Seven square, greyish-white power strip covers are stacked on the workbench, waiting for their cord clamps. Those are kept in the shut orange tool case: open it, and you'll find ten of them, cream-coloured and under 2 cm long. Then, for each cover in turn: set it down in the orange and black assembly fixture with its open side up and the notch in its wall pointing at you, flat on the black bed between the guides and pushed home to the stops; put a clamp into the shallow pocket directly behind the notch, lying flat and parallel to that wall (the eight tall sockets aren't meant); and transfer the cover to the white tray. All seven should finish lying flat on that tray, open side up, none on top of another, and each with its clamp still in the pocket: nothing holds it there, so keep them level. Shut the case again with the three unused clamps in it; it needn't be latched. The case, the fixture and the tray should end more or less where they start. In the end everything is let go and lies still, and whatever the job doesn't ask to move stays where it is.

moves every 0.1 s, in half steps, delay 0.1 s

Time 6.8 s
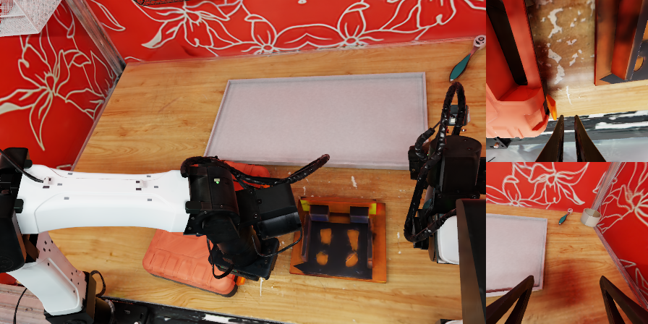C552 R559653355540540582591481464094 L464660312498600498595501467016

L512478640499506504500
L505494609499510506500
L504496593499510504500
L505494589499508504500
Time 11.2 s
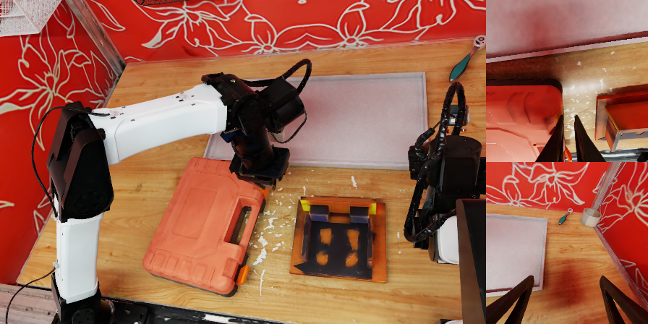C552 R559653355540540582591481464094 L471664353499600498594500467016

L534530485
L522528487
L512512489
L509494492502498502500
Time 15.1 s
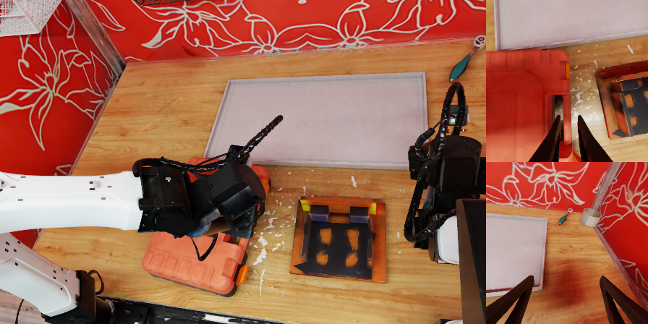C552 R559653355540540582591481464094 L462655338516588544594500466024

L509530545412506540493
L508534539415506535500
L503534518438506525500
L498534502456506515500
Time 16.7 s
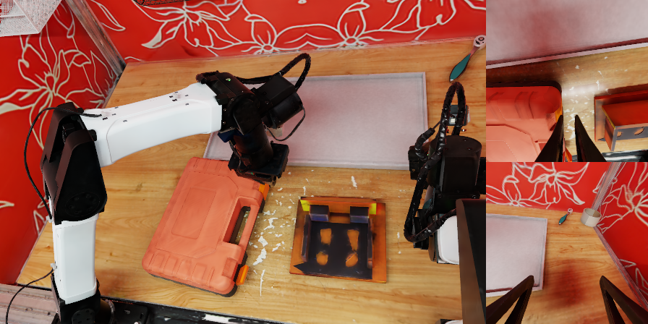C552 R559653355540540582591481464094 L471661354501600503594500466016

L486526493491498506500
L487518494493500504500
L491508496
L491508496
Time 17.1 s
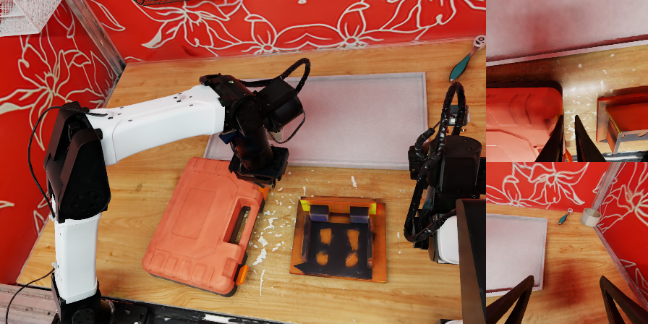C552 R559653355540540582591481464094 L470663354500600500594500467016

L491508496
L491508496
L489502496
L487494496497500505500
L487494498
L490494502498500502500
L492498502
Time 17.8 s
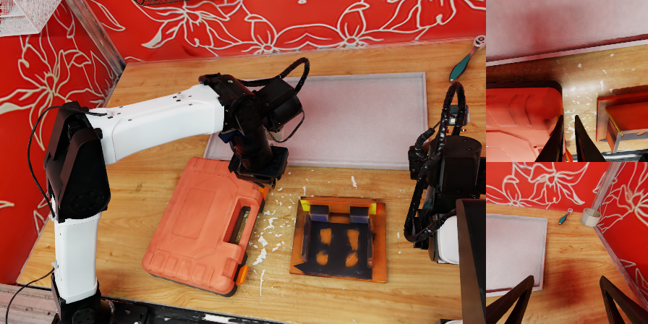C552 R559653355540540582591481464094 L470663354501600499594499467016

L492502502
L492506500
L492510500
L491510498
L493512495499498504500
L498512492
L502514491
L508516490
L514516489
L518518490
L524522489
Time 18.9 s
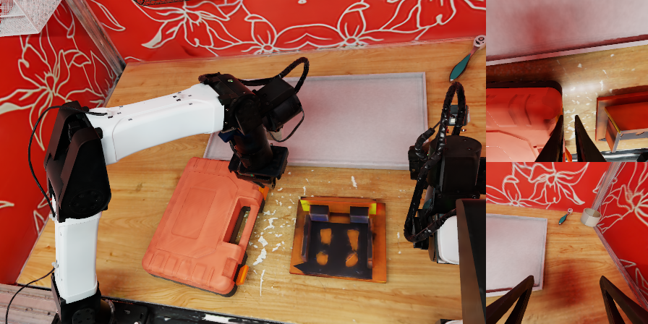C552 R559653355540540582591481464094 L470663354501600498595499468016

L528524488
L526526489
L522528489
L518524490
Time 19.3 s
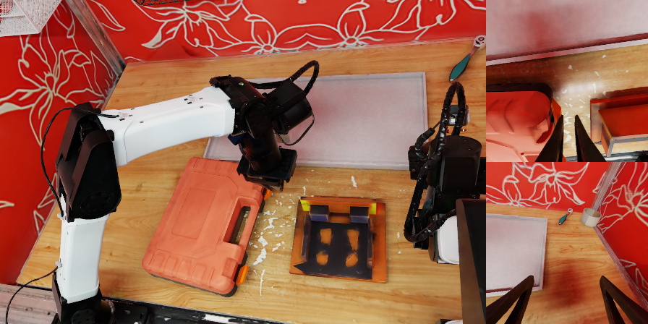C552 R559653355540540582591481464094 L474666353500600498594499467016

L521512492
L527500491
L525494493
L524492495504502497500
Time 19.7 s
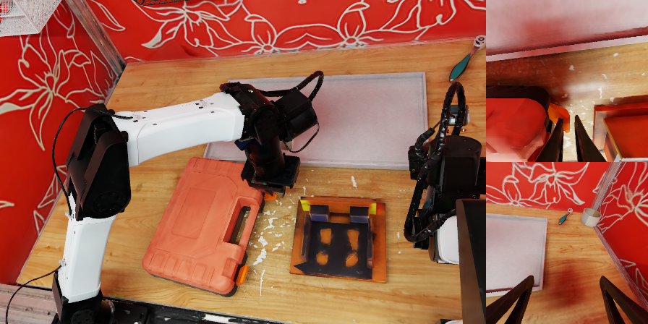C552 R559653355540540582591481464094 L474670352497600497595502468016

L524492495503502495500
L522492496503502495500
L522490496505502495500
L522490496505502495500
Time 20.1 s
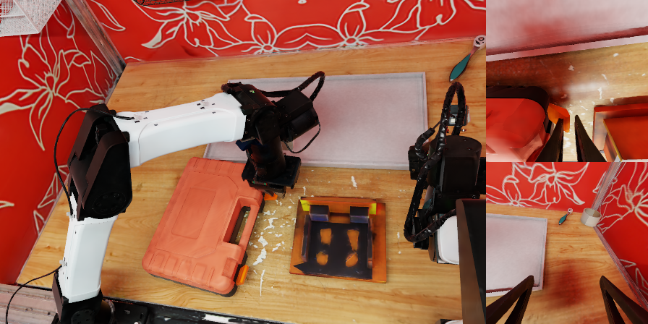C552 R559653355540540582591481464094 L474670352497600497595502468016

L520490498505502495500
L516492499
L507496503
L499498504
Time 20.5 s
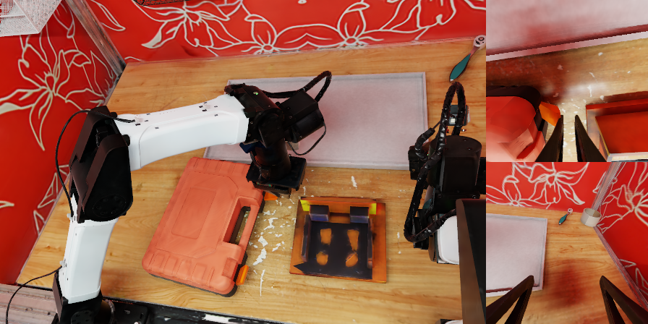C552 R559653355540540582591481464094 L477669351499600499594501466016

L496498503
L496498503
L496498501
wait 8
L500478502500498502500
L505458505504498501500
L501432506523496491500
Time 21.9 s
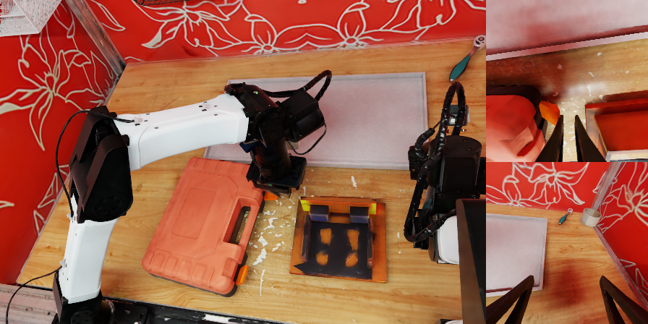C552 R559653355540540582591481464094 L477668351499600499594501467016

L493424504539494482500
L462428483562494475506
L456426474582494463506
L453448469584496461507
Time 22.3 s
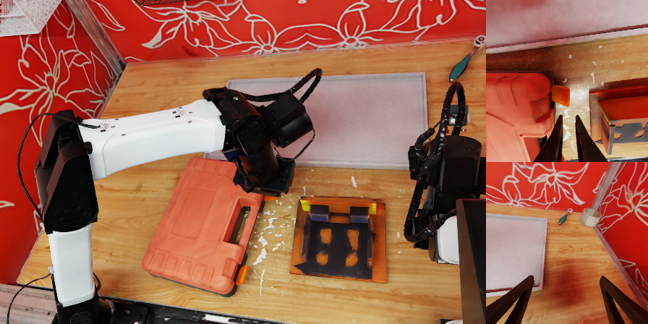C552 R559653355540540582591481464094 L471661346502599513595503468020

L463468477580494460500
L473490489561496468500
L475502489546496477500
L497490505533496481500
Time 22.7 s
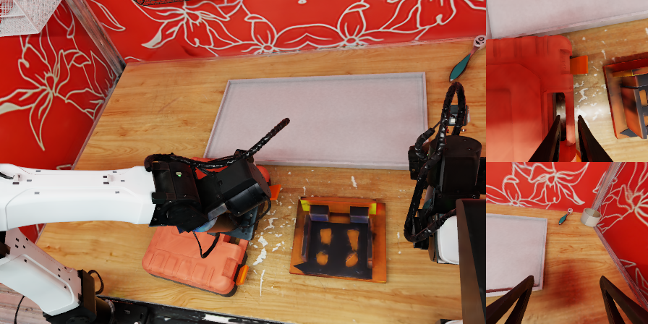C552 R559653355540540582591481464094 L458661336512590542594504465025

L509480515523496483500
L518474521517494484500
L512476518514496487500
L507480515512496489500
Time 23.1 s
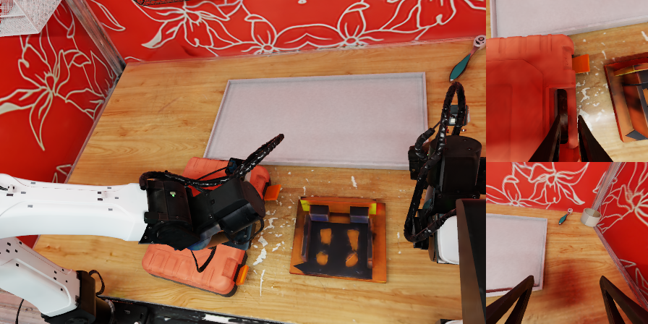C552 R559653355540540582591481464094 L458662335515586548594503465025

L507480513510496490500
L504484509509498492500
L501492506505498497500
hold
